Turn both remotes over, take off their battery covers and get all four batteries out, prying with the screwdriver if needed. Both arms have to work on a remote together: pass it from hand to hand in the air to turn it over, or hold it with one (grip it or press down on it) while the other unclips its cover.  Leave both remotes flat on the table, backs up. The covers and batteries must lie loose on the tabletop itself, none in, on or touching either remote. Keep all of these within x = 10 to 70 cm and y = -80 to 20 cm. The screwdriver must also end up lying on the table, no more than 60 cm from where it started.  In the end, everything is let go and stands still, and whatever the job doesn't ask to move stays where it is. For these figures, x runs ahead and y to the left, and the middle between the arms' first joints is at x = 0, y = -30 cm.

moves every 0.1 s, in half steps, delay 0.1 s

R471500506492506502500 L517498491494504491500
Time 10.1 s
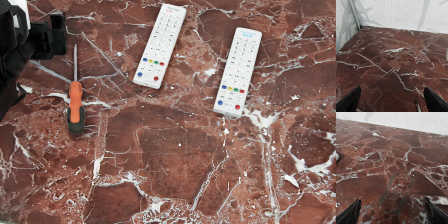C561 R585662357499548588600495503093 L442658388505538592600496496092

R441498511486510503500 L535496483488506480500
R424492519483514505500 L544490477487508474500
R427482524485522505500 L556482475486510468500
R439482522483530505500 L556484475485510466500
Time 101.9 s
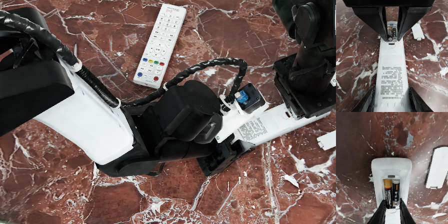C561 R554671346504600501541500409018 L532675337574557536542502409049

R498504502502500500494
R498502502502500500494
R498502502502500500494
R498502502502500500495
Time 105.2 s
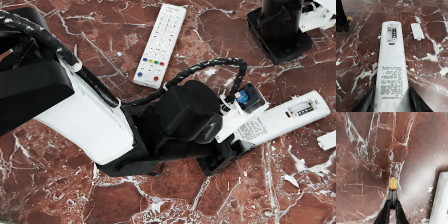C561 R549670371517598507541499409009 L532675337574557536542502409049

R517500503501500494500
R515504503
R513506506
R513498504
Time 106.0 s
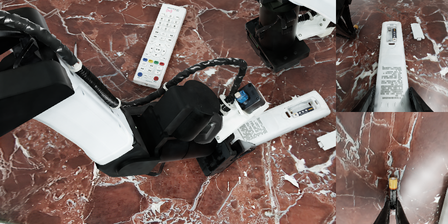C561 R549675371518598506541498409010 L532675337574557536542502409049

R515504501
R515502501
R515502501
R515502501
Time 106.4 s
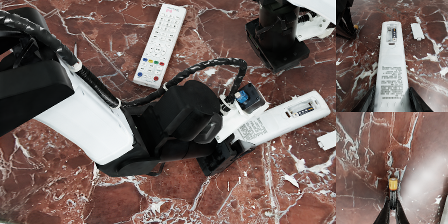C561 R549675371518598506541499409010 L532675337574557536542502409049

R515502501
R515502501
R515502501
R515502501
R515502501
R515502501
R515502501
R515502501
R515502501
R515502501
R508498500501500496516
R500496500501500496516
R500494502501500496510
R500494502
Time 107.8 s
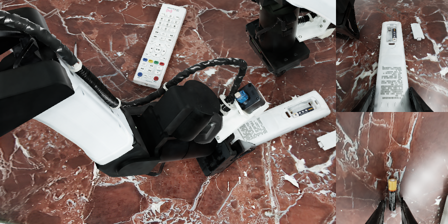C561 R549676371518598506541498409024 L532675337574557536542502409049

R504450501501498496500
R506406499502494498500
R509406494500478500500
R513416483500462502500
R517434472499450504500
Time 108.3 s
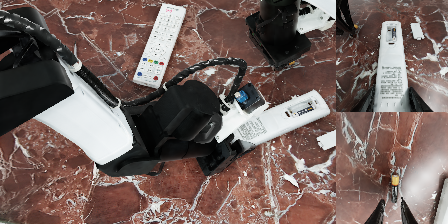C561 R549672371518598506547497412025 L532675337574557536542502409049

R515436471500444510500
R513436483505442513516
R512440489507442515516
R508442490507440515523
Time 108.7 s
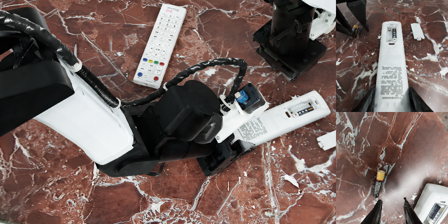C561 R553671365514599504568493427041 L532675337574557536542502409049

R506444489505438517515
R504446489505438517523
R506446489507438517515
R506446487507438517517
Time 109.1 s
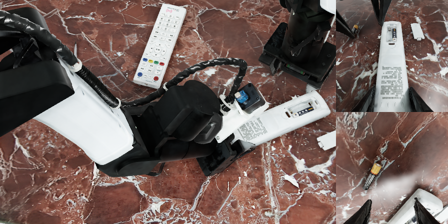C561 R555671361506600504588497452072 L532675336575556535542502409049

R507448482505438515510
R507450484505438515505
R509454482503438514500
R508454480505438515500
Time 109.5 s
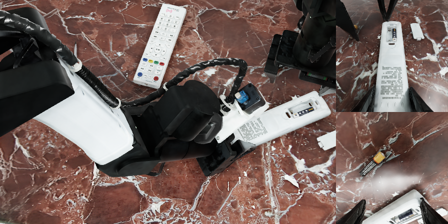C561 R557670358500600503597501475079 L532675336575556535542502409049

R506454478505438515500
R506450478505438515500
R505448483505438517500
R504450479505440515500
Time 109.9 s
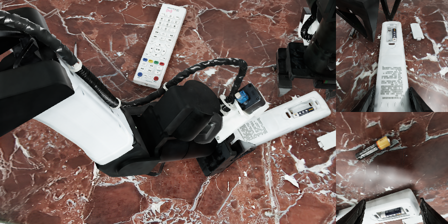C561 R559671355494600500600506506079 L532675336575556535542502409049

R505452475503444516500
R502452477503454514500
R501454482505460513500
R501458482504466511500
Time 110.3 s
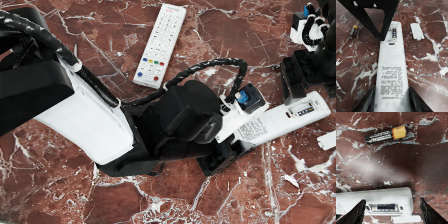C561 R560671353491600497596509525079 L532675336575556535542502409049

R501462482504468511500
R501462484504470511500
R498458488504478511500
R497456493506486509500
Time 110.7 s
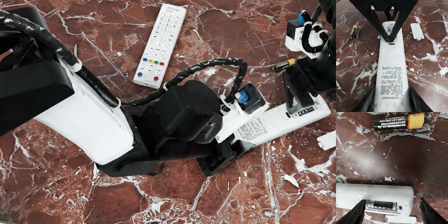C561 R561672351490599494592512538079 L532675336575557535542502409049

R493454495506492509500
R495454495505496507500
R493454495505498507500
R495454495505498507500
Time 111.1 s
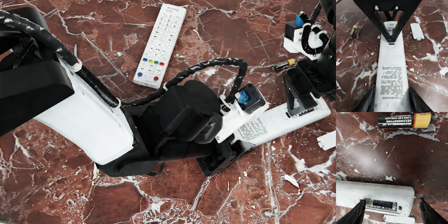C561 R561672351489599494591513540079 L532675336575557535542502409049

R495458497505498507500
R498472498
R498488500
hold
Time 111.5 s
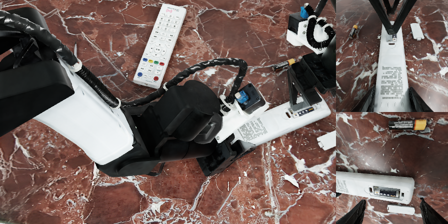C561 R560667350486599496590514541079 L532675336575557535542502409049

R499500504
R499500506
R499500506
R499500506
R499500506
R499500504
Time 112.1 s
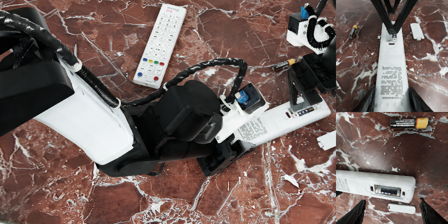C561 R560666350486599496590515541079 L532675336575557535542502409049

R501502504
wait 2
R500512500
R502522498498500500500
R501530494
R502538489
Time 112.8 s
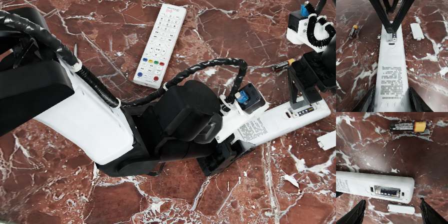C561 R560666351485599498590514541079 L532675336575557535542502409049

R503540485492502502500
R503542485492502502500
R502540487492500502500
R501536485494500499500
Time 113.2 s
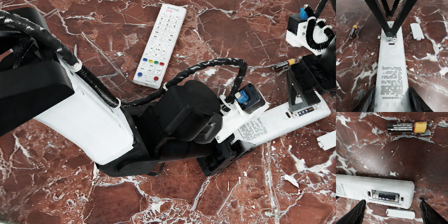C561 R560669351485599498590515541079 L532675336575557535542502409049

R501536485494500499500
R501536485494500499500
R501532485492500500500
R501530485492500500500
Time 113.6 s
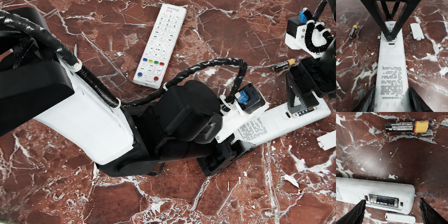C561 R560671351485599498590515541079 L532675336575557535542502409049

R503526483492500500500
R501522484494500499500
R501522484494500499500
R503522483494500499500
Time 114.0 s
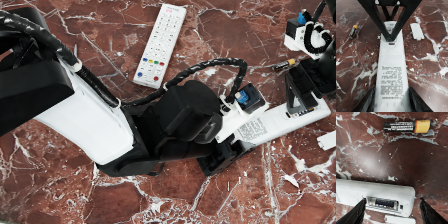C561 R560672351485599497590515541079 L532675336575557535542502409049

R501518485494500499500
R500512492
R501508494
R501508494
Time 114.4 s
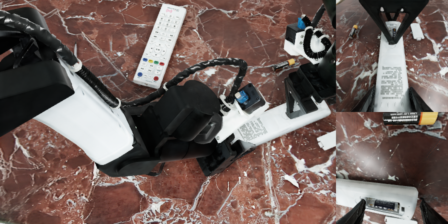C561 R560673350485599496590516541079 L532675336575557535542502409049

R501508494
R501508496
R501508496
R501508496
R501506496
R503508495
R503506495
R503506495
R503506495
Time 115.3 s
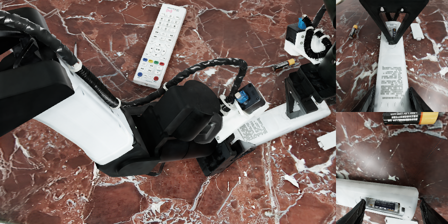C561 R560673350484599496590516540079 L532675336575557535542502409049

R503506495
R503506495498500498492
R503506495498500498492
R506506497497500496484
R508506498499500494484
R507506497499500494487
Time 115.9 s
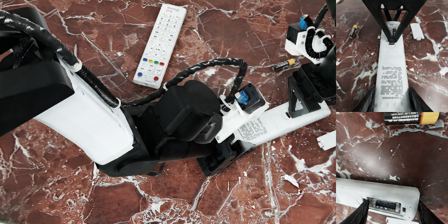C561 R560673350482598496590518539066 L532675336575557535542502409049

R506506497499498494490
R506506497499498494492
R506506497499498494492
R506506497499498494490
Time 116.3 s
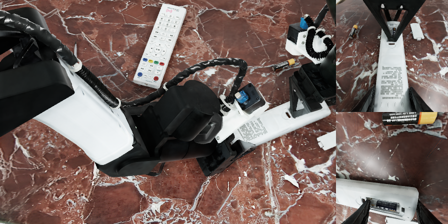C561 R560673350482598496590518539066 L532675336575557535542502409049

R506506497
R506506497
R504506497
R506506497
R506506497
R503506495
R505506495
R506506497
R504506497
R504506497
R504506497
R504506497
R504504497496498499507
R504500497495498505500
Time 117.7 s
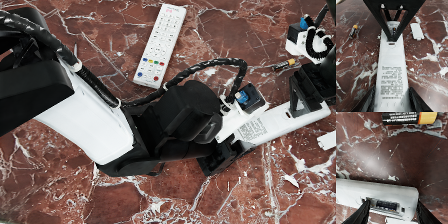C561 R560673350482598496590518539066 L532675336575557535542502409049

R504498499492498510500
R500496502490498514500
R498494502491496518500
R498492500492498520500
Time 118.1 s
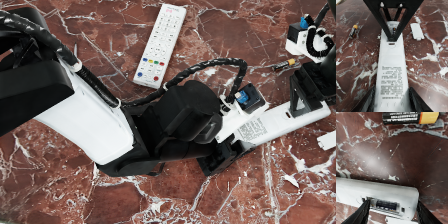C561 R560673350479598493589522539067 L532675336575557535542502409049

R498492502492498520500
R498490502492498522507
R498490502492498522500
R498490502492498522500
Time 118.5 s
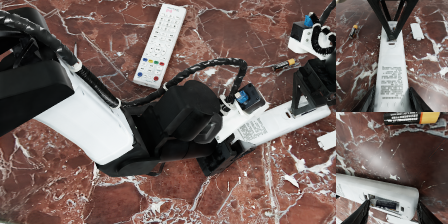C561 R560672350472595489587530538068 L532675336575557535542502409049

R498490502492498522500
R498490500492498522500
R498492500495498517500
R496492501496498513500
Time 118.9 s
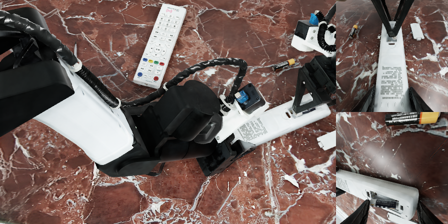C561 R561672350464592486585538537068 L532675336575557535542502409049

R496494501498496509500
R496494501498496509500
R496494501500498508500
R496494501499498506500
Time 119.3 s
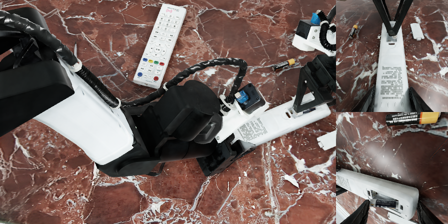C561 R561672350463592485584540537068 L532675336575557535542502409049

R496494501499498506500
R496494501499498506500
R496494501499498506500
R496494501499498506500
R496494501499498506500
R496494501499498506500
R496494501
R498492502499498506514
R500488502499498504509
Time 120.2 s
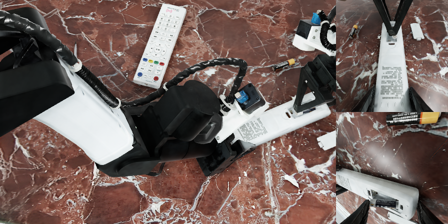C561 R560672350462591484583542537076 L532675336575557535542502409049

R501482504
R507484507
R516454511502508498500
R527424515501516496500
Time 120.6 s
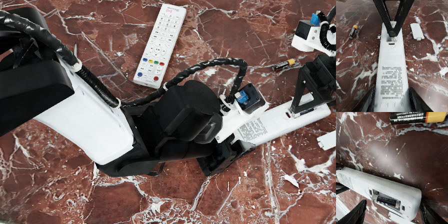C561 R561671350461590483583543536077 L532675336575556535542502409049

R521426514500532490500
R511438512501544485500
R496452503501552484500
R493454503503556483500
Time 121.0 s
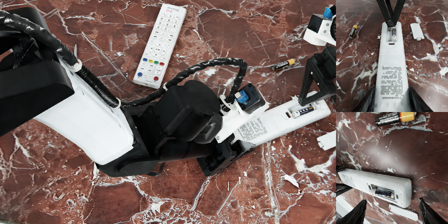C561 R564669349463591484589540521077 L532675336575556535542502409049

R486454511507558482500
R483456518509558482500
R485458519510560480490
R488458521510560480490
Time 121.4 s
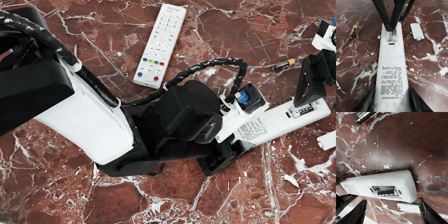C561 R561669347468594488595532496072 L532675336575556535542502409049

R488458523510562480488
R488456523513562481493
R488458523513562481490
R490456520513562481493
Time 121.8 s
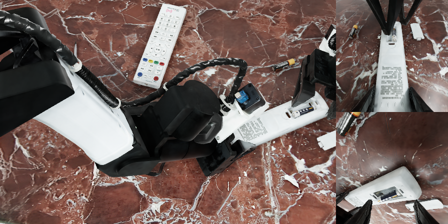C561 R560670346476597493593521471058 L532675336575556535542502409049

R490456522513562481490
R490456520513562481493
R490456520513562481489
R489456518513562481493
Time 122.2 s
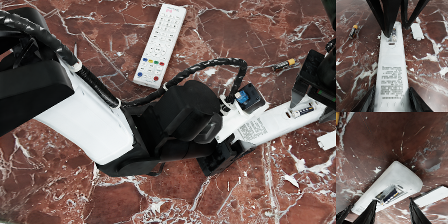C561 R557670345485599495583509445043 L532675336575556535542502409049

R489456518513562483490
R491456518515564483493
R491456518515564481494
R489456516515564481500
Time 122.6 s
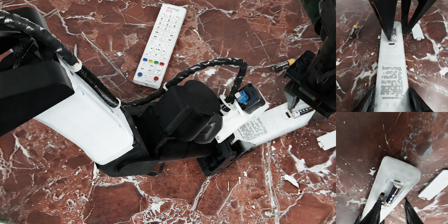C561 R556670344493600495569501427034 L532675336575556535542502409049

R489456518513562481500
R490456520513562481500
R494456523514548487500
R500462520513532491500
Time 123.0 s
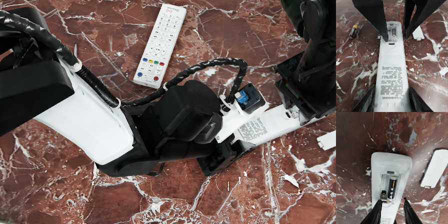C561 R553669344500600497549497413033 L532675336575556535542502409049

R503468516511520494500
R503468518511514496500
R501468518511510496500
R501468518511508496500
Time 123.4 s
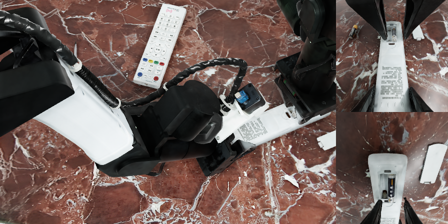C561 R554669344502600497542496409033 L532675336575556535542502409049

R499468516512504498500
R498474513510502498500
R497478507508500500500
R497480507506500501500
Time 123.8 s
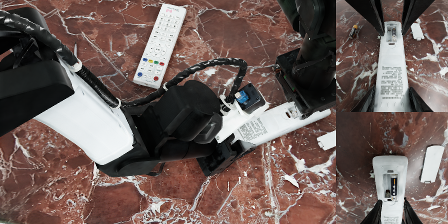C561 R554667346504600499540498408033 L532675336575556535542502409049

R497484507
R499492504
hold
hold
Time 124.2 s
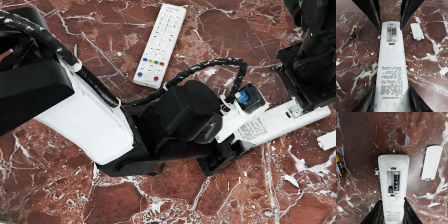C561 R554665347503600502540500408033 L532675336575557535542502409049

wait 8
R501512496500498500492
R501520494500498498492
R502526489
R502526491
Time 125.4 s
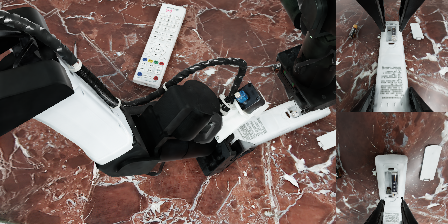C561 R554667345504600501540499408025 L532675336575557535542502409049

R501522496
R502520502
R501520504
R502522502
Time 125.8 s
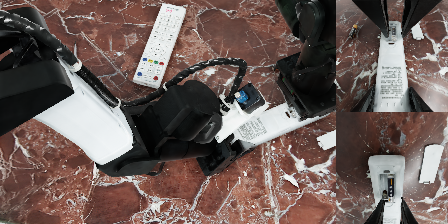C561 R554669345504600501540500409025 L532675336575557535542502409049

R502522500
R502520500
R502516500
R504514499
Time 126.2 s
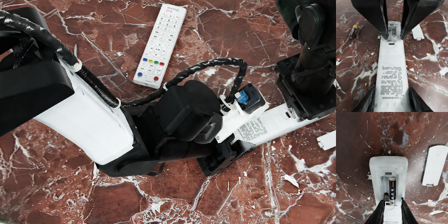C561 R554670345503600502540501409025 L532675336575557535542502409049

R504514497
R504514497
R503514495
R503514495
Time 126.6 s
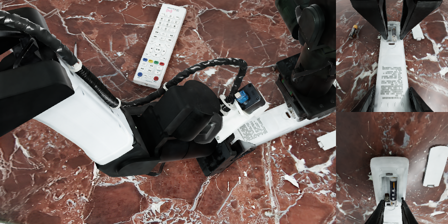C561 R554670345503600503540501409025 L532675336575557535542502409049

R501512496
R500508498
R500506498
hold
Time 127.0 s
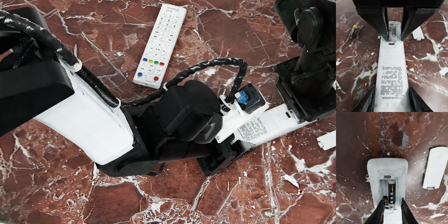C561 R554671345504600502541500409025 L532675336575557535542502409049

hold
R500502500500500498495
R500502500500500498495
R500502502500500500494
R499502504500500502494
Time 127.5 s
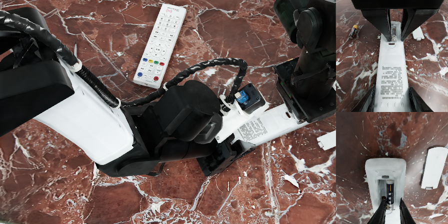C561 R555671344505600501541499409019 L532675336575557535542502409049

R497502505502500502494
R497502507502500502494
R497502507502502502495
R497502505502502502495
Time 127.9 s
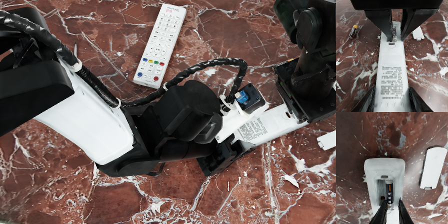C561 R555671344505600501542498409017 L532675336575557535542502409049

R497502507502502502507
R497502507
R494490503
R490478502
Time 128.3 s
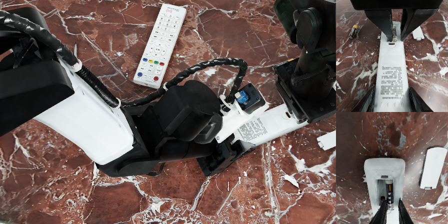C561 R555671344505600501542498409017 L532675336575557535542502409049

R487456515505502495500
R485436525508502486500
R490442553509502484507
R507460566506504480500
R519482543501506484500
